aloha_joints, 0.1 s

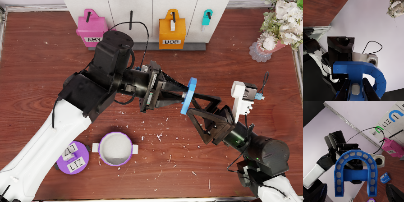R joints 21 64 25 55 -36 64, 288 -103 305, 56 80 22, 57 -18 -80, 89. L joints -33 105 96 -24 63 -111, 309 -77 315, -18 -95 -24, 74 -29 61, 19. Camera 159 2 859, 24 -1 -97, -2 -100 1
[-0.581, 1.830, 1.683, -0.414, 1.101, -1.935, 0.20, 0.364, 1.118, 0.443, 0.960, -0.621, 1.124, 0.93]

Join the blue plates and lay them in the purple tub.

[-0.582, 1.830, 1.683, -0.414, 1.101, -1.935, 0.00, 0.380, 1.141, 0.477, 0.950, -0.598, 1.107, 0.94]
